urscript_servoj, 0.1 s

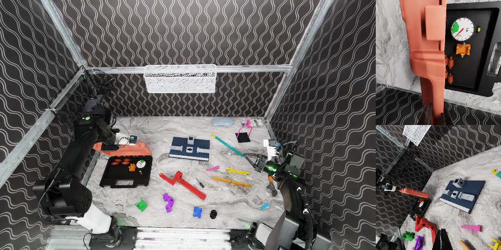R joints -29 69 39 -12 -77 5, 300 -286 221, 62 77 -16, 45 -52 -73, 0. L joints 4 95 95 -74 1 92, 353 327 219, 27 0 -96, -96 -4 -27, 13. Camera -82 -44 870, 66 4 -75, 3 -100 -3
servoj([-0.5069, 1.2095, 0.6742, -0.2030, -1.3404, 0.0891]) # right
rq_move(255) # right
servoj([0.0638, 1.6555, 1.6537, -1.2834, 0.0238, 1.5977]) # left
rq_move(221) # left

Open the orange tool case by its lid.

servoj([-0.5053, 1.2084, 0.6704, -0.1949, -1.3388, 0.0914]) # right
servoj([0.0637, 1.6138, 1.5779, -1.1673, 0.0147, 1.6077]) # left
rq_move(194) # left
